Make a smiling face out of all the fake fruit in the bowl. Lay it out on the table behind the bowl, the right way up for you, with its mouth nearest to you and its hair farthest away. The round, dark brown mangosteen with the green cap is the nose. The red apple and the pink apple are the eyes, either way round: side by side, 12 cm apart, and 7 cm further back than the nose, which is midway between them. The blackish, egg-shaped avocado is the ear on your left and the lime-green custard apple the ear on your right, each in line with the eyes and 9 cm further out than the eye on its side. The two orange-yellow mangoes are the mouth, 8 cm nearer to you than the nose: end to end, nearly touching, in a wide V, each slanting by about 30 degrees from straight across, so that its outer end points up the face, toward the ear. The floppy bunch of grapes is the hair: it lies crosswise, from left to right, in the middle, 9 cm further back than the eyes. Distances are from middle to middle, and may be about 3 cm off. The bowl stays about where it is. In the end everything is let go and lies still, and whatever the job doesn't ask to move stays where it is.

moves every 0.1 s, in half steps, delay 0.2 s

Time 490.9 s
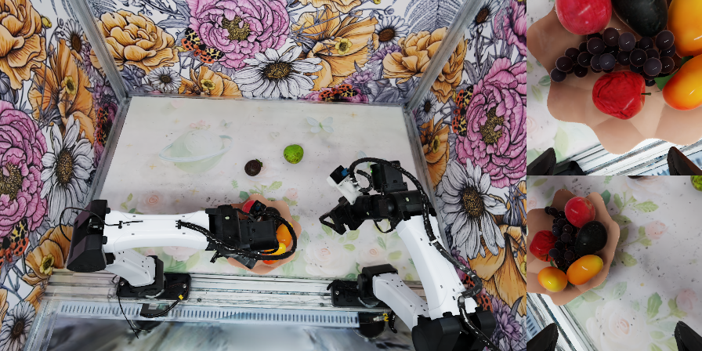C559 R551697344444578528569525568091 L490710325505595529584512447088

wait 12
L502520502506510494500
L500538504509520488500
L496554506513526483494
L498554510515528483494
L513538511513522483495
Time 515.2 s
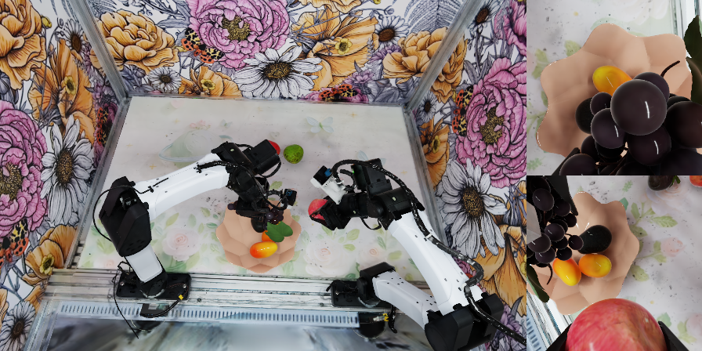C559 R542697344441577525561522576061 L504705344529595489480495402050

L483486487
L488486491
L492486492
L494486494
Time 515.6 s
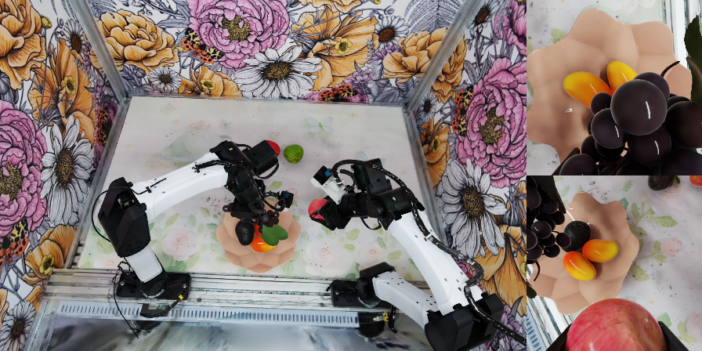C559 R542697344441577525561522576061 L502705342525596486480491402050

L496492496
hold
L500504500
L500504500
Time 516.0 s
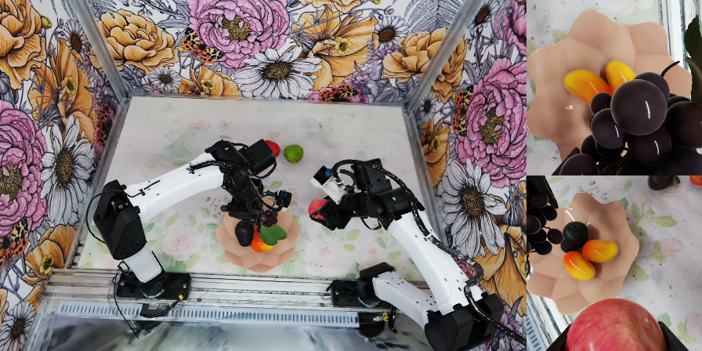C559 R542697344441577525561522576061 L501703342526596487480492402050

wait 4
L501496528502498500490
L503490556506496500490
L505478602512494499490
L510468636518494499490
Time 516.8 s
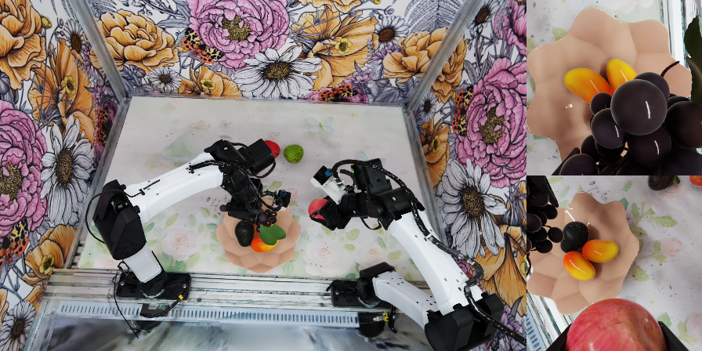C559 R542697344441577525561522576061 L500703344526596487482492402050

L507468660522492501490
L501472664524492503490
L497480664524494505490
L497486664522494507490
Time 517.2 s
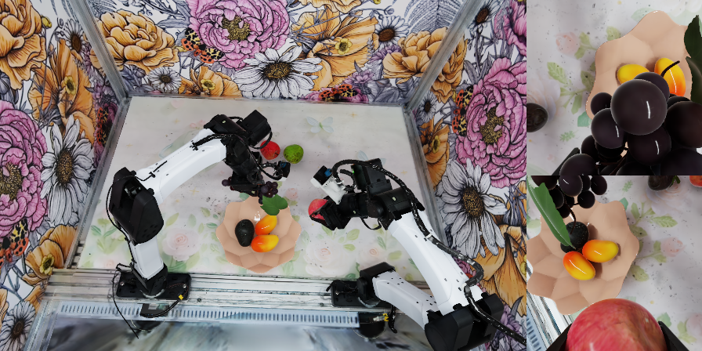C559 R542697344441577525561522576061 L501698368529596498489501401050

L498492666522494507490
L498498666522492507490
L495508662534490498490
L493514660544490492490
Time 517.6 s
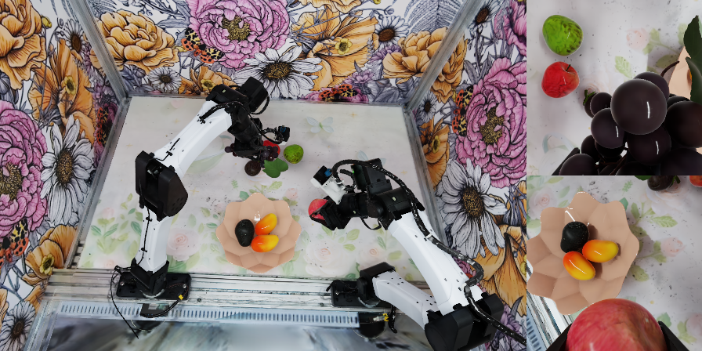C559 R542697344441577525561522576061 L502695400530595513496515401050

L495518662550488490490
L509512688557488485490
L517532691557486485490
L521546687555486487490
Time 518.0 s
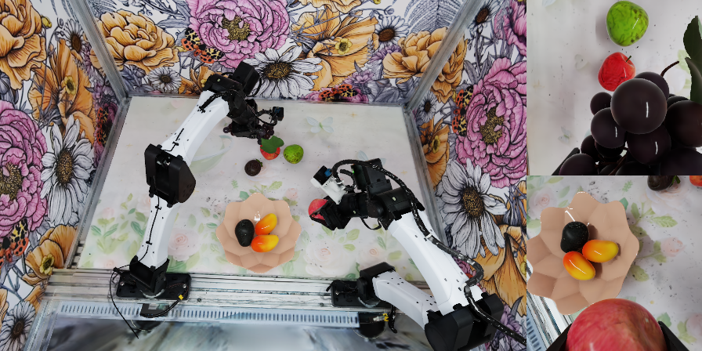C559 R542697344441577525561522576061 L499699418531590529502530405050

L518568641540486496490
L519588599524488503490
L517598563512488507490
L514600543506488510490
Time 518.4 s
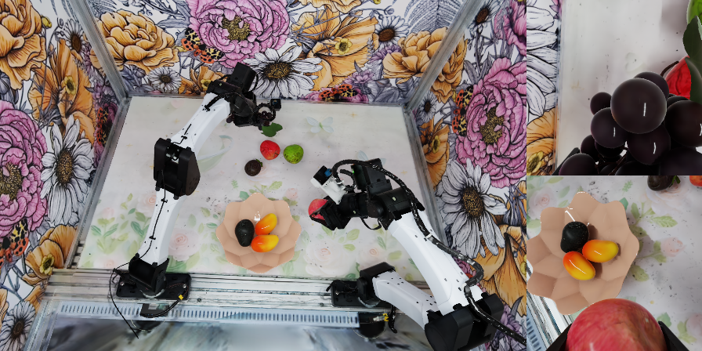C559 R542697344441577525561522576061 L499715438529586543507543410050

L511582532506488508490
L511566528506490506490
L515550523504492504490
L517540523504494502490
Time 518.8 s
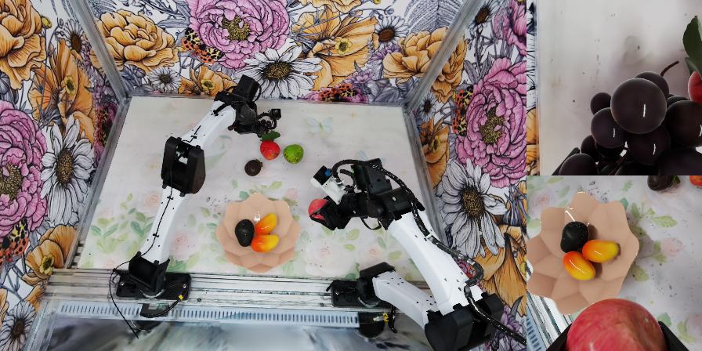C559 R542697344441577525561522576061 L498728440523588541508540409050

L519530521506496500490
L519520517508496498490
L519506517510496498490
L519504517510496498490
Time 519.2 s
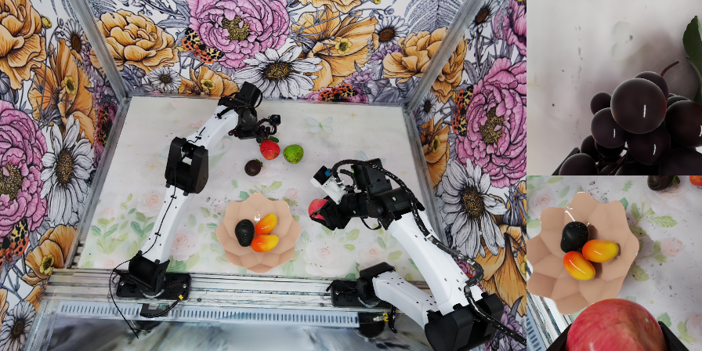C559 R542697344441577525561522576061 L498734441521590539508538408050

L517500517510496498490
L517500517510496498490
L517498515508496498514
L517498515508496498505
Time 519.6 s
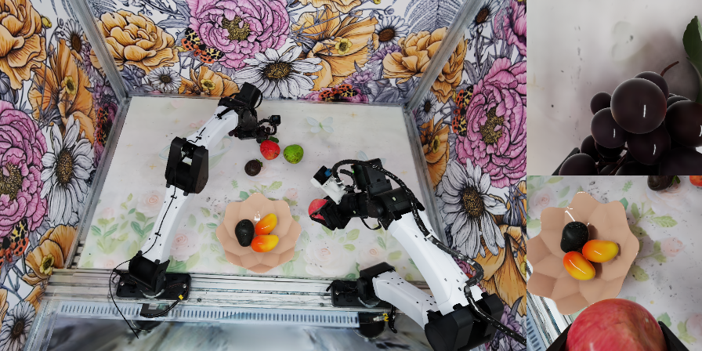C559 R542697344441577525561522576061 L498734441521589540508539408051

L517498513508498498511
L515496513508498500500
L513494513506498500512
L511494512506498500509
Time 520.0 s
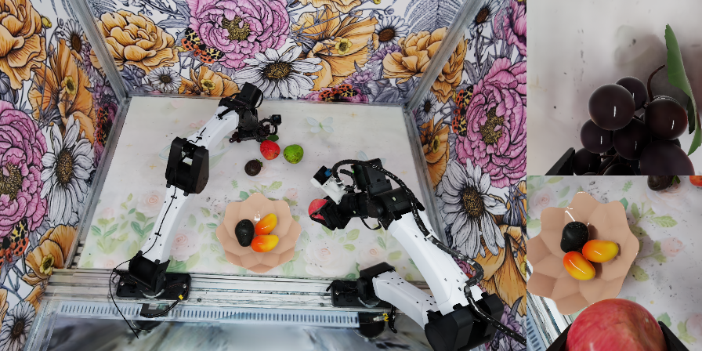C559 R542697344441577525561522576061 L499734441521589541509540409061

L504470498506498500505
L495454480
L488414466502496498500
L488362464504494492500
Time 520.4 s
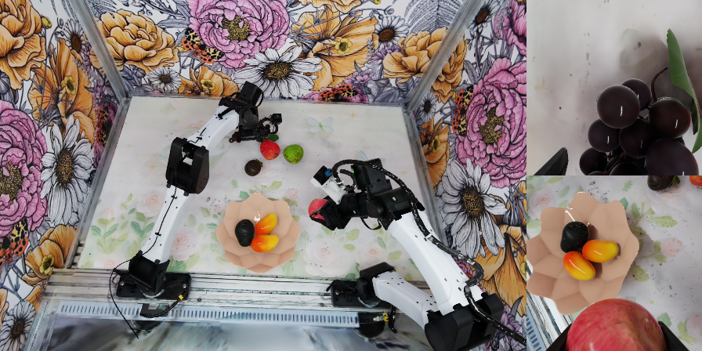C559 R542697344441577525561522576061 L498735440520590540509539408070

L488324455501486480500
L481320437495480474500
L467366397487476469505
L454420362478474467505
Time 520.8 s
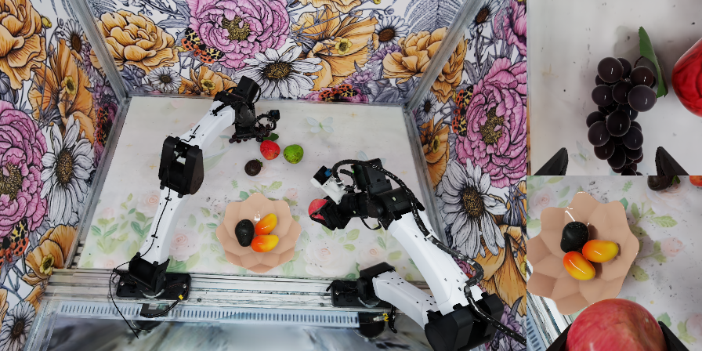C559 R542697344441577525561522576061 L496716434523588540514538409070

L443460342474472467506
L450460362482470463500
L458452378490470458506
L462450380492470456500
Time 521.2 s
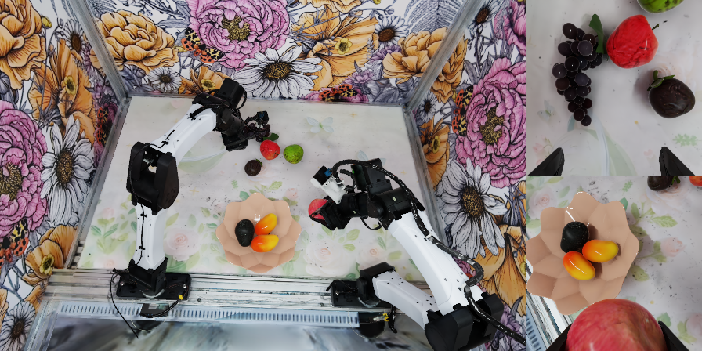C559 R542697344441577525561522576061 L485709405529591528532519407078

L462450378490470456506
L462454374488470458500
L460458372486472461506
L460464366484472461500
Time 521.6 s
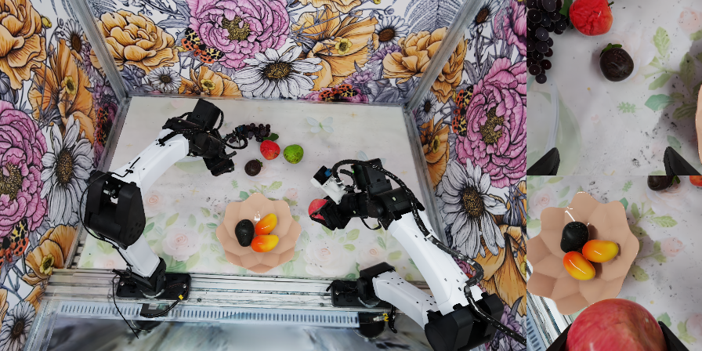C559 R542697344441577525561522576061 L476704385539588527546507411084

L460470366480474463506
L460478364476476465500
L467484381477480469500
L471490395477484475500
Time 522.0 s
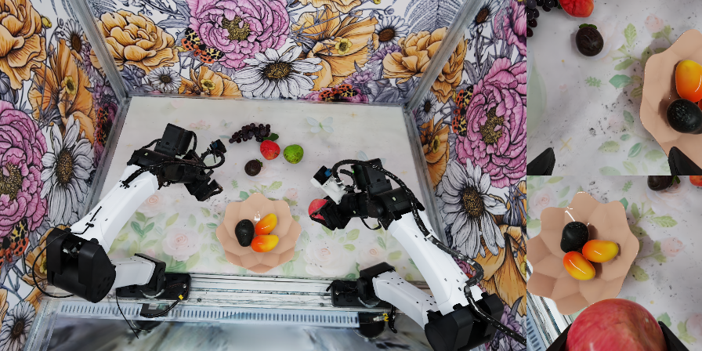C559 R542697344441577525561522576061 L468699364550581530558494419092

L484496423479490481500
L491500442481494485500
L498504464484498491500
L501504478488500495500
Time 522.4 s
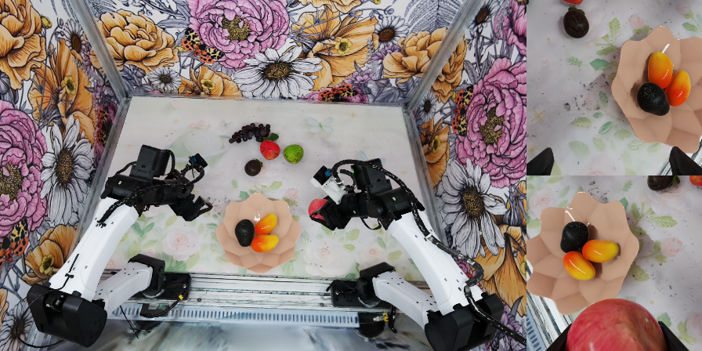C559 R542697344441577525561522576061 L463697351556578529563483424092

L505502488492500496500
L504502492494500496500
L504500494496500496500
L504500494
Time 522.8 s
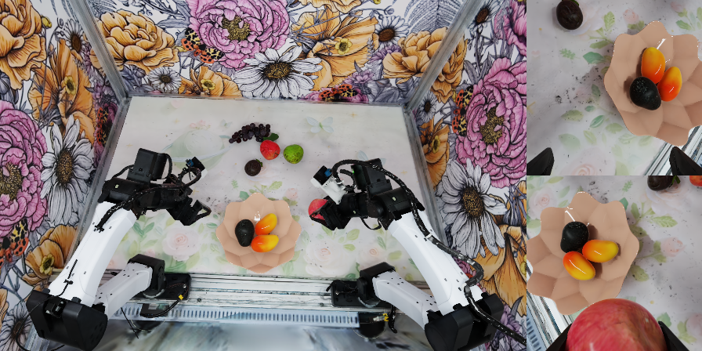C559 R542697344441577525561522576061 L463697349556578527564480425092

L504500496
L504500496
L502502498
hold
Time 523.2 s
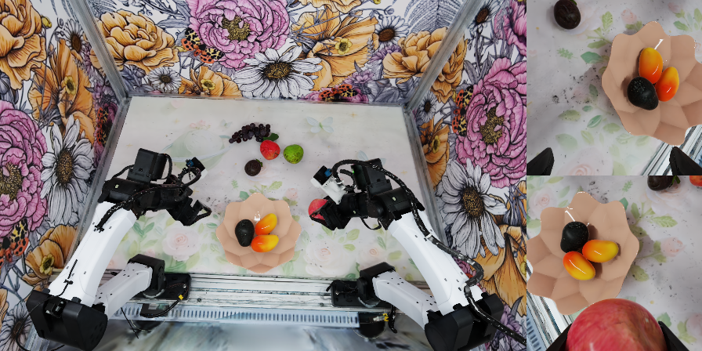C559 R542697344441577525561522576061 L463697349558578526563478426092

hold
hold
hold
R483502523500504498490
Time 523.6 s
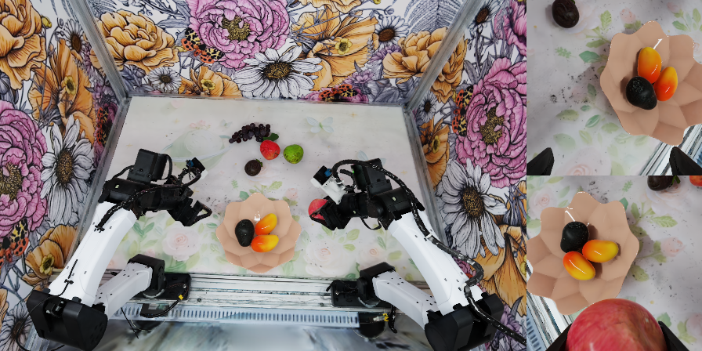C559 R542697344441577525561522576061 L464698348558578526563478426092

R466504544500506496490
R440506581502514494490
R421502612504520496490
R408496638510526496490
R403494651514532497490
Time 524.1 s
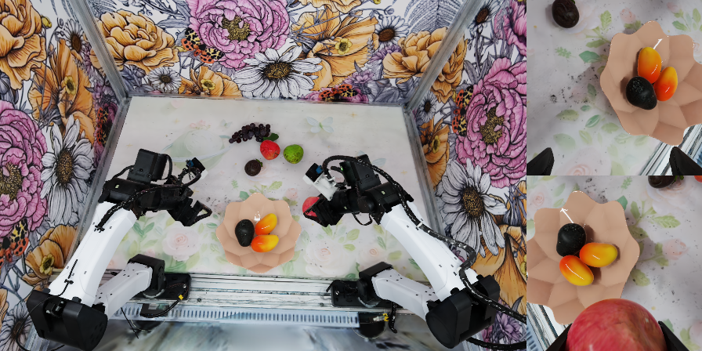C559 R533703353447582522565523573061 L464698348558578526563478426092

R399492653518532499490
R399498653518532499490
R403508649516532497490
R403512647514532497490
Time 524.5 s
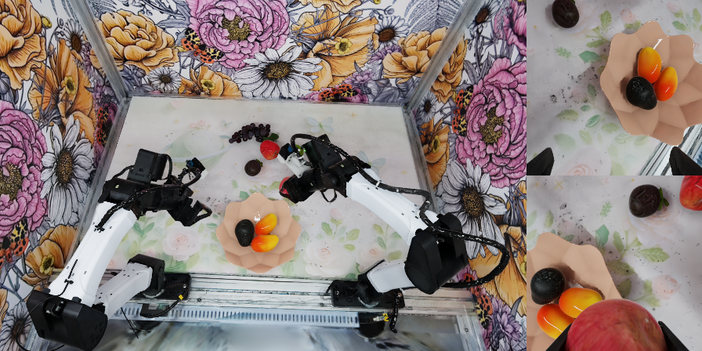C559 R520706371453584528573518566061 L464698348558578526563478426092

R402522643514532497490
R404528638512532495490
R406538632512530495490
R408544630510530494490
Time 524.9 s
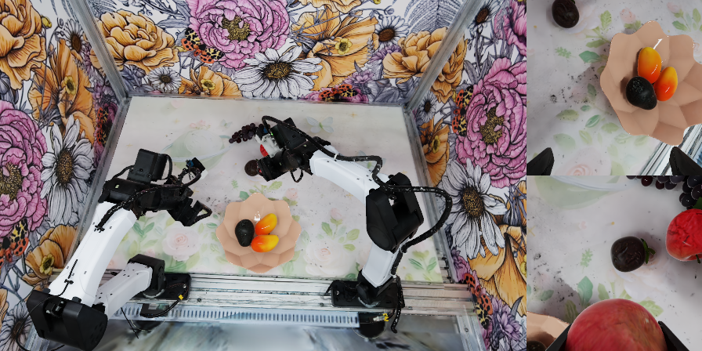C559 R502714394461584537582513556061 L464697348558578526563478426092

R414550624508530494490
R417554618506530492490
R438566591504528490490
R457576568502526490490
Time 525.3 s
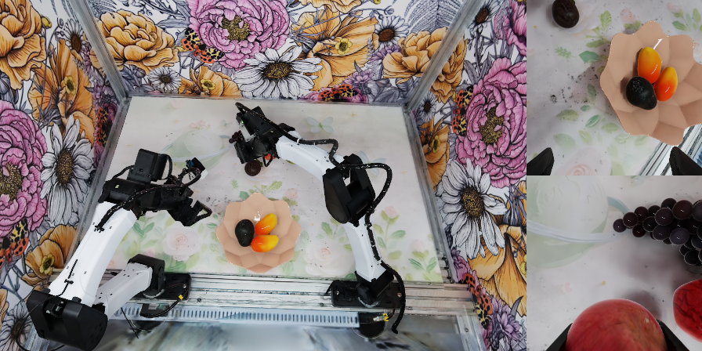C559 R488721413467584544588510547061 L464697348558578526563478426092

R484576535499520488490
R493566520500516490490
R500548510500512492490
R496530510504508496490
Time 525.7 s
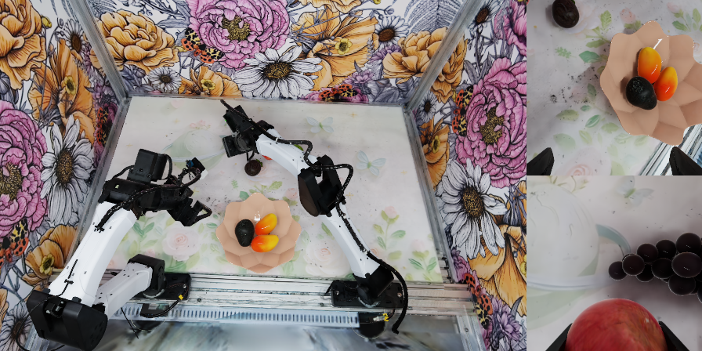C559 R483734421474585546592506539061 L464697348558578526563478426092

R494514508506506500490
R492506508506504500490
R492506506506504500490
R492506504504504498490
